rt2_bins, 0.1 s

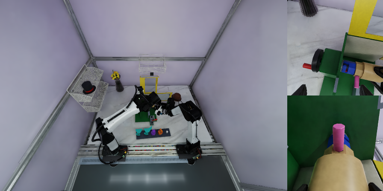R 375 -13 122, 16 99 -4, 17 1 99, 65. L 300 96 302, 74 21 -64, 27 -96 -1, 61. Camera -126 80 892, 62 -2 -78, -2 -100 1

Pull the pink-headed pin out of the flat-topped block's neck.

0 128 128 128 128 128 128 115 128 122 118 126 131 123 128
